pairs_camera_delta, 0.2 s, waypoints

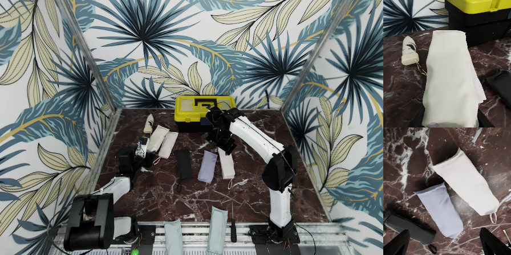R 134 101 860, -2 56 83, 79 52 -33, 87. L -211 119 898, 31 -37 88, 94 27 -22, 52. Camera 881, 1 -62 -78

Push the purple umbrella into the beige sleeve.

R: position x=-23 y=+17 z=+6 rotation rx=+6.1 ry=-3.9 rz=-12.2 grip=+1 | L: position x=-53 y=-28 z=+19 rotation rx=+2.4 ry=-2.7 rz=-3.6 grip=-41
